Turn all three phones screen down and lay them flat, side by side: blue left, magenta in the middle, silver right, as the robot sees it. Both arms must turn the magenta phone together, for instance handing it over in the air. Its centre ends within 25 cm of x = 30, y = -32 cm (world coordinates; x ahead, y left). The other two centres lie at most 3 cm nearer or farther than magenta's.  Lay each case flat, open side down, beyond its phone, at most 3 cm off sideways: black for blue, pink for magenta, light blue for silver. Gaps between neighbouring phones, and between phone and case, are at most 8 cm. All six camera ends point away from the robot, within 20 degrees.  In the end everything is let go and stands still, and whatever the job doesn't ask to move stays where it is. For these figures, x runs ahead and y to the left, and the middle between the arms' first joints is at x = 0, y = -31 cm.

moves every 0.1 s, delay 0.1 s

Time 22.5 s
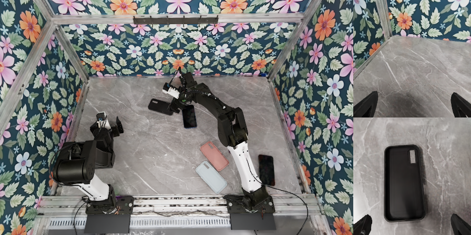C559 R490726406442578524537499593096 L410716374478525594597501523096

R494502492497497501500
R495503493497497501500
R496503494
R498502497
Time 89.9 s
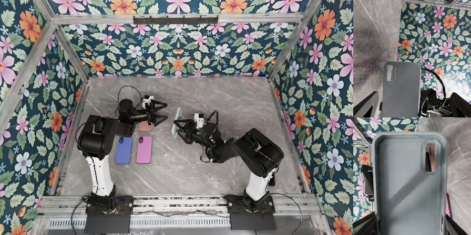C559 R495708363416515552511599490075 L486704378598504521502401511094

R490462509510501511490 L505485494509507498500
R491464507510500509490 L504487494509506498500
R492466506510500508490 L503487495509506498500
R492467505511499508490 L503488495509505498500
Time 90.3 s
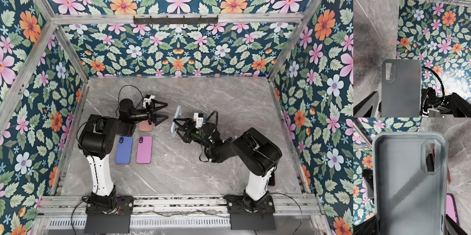C559 R495707364417513554508599489075 L486703378598503519501401511094

R492467505511499507490 L503488495509505499500
R492467505511499507490 L502490496507504499500
R493471504510499506490 L502493497505503499500
R496479502507499504490 L501495498504501500500
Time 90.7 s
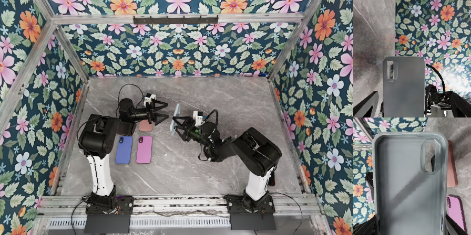C559 R493701365416506554504600494075 L487701377599501515500400505094

R498488500504500502490 L500498499
R500495499
R500497499
R501497500
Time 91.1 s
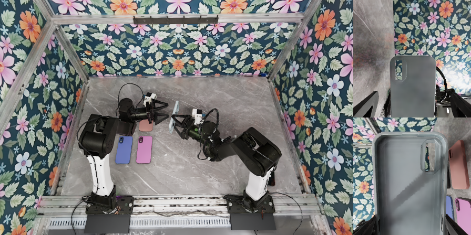C559 R493699365416503554502600497075 L487701377599501515500400502094

R501498500
hold
R501498500
R501498500
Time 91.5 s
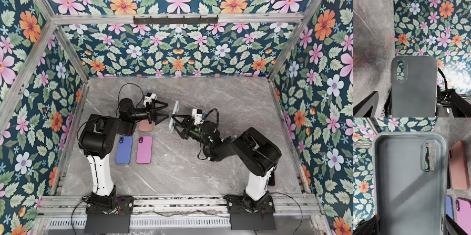C559 R493699365416503554502600498075 L487701377599501515501400503094

L500498500
L500497500
L499498500
R500503500 L500497500
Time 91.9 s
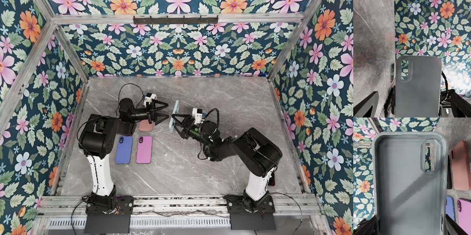C559 R493698365416502554501600499075 L487701376599501515501400504094

R500503500 L500498500
R500503500
R500503500
R500503500
